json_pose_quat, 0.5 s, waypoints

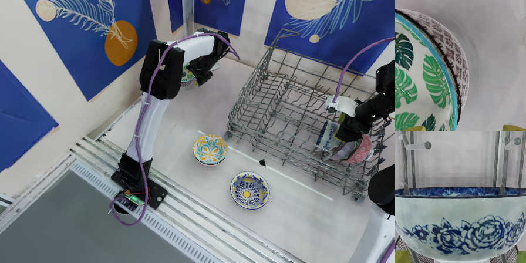R 462 -177 150, 10 22 -97, 99 4 11, 55. L 474 388 89, 12 50 -86, -22 -83 -51, 38. Camera -119 -10 707, 48 31 -82, 54 -84 -1
{"right": {"position": [0.462, -0.177, 0.150], "rotation": [0.043, -0.683, -0.720, -0.115], "gripper": 0.055}, "left": {"position": [0.474, 0.388, 0.089], "rotation": [0.265, -0.956, 0.126, -0.029], "gripper": 0.038}}

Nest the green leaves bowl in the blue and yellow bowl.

{"right": {"position": [0.462, -0.174, 0.196], "rotation": [0.015, -0.677, -0.717, -0.168], "gripper": 0.054}, "left": {"position": [0.473, 0.388, 0.087], "rotation": [0.264, -0.956, 0.127, -0.026]}}
